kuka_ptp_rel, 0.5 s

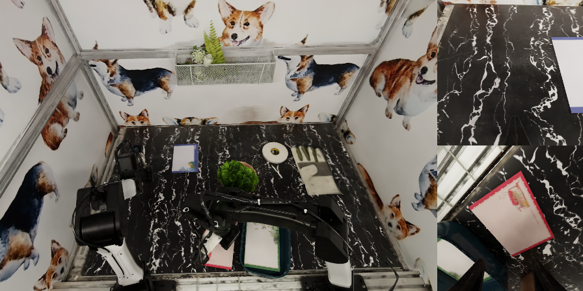R joints 68 114 99 -72 1 -69, 141 59 116, 2 2 -100, 66 75 3, 54. L joints 10 103 49 12 8 6, 450 368 62, 75 0 -66, 1 -100 1, 0. Camera -121 66 894, 64 -1 -77, -2 -100 -1

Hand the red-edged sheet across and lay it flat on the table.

R: PTP_REL {A1 0.67, A2 3.95, A3 5.58, A4 -1.79, A5 0.13, A6 -14.32}
R: GRIP(53.8)
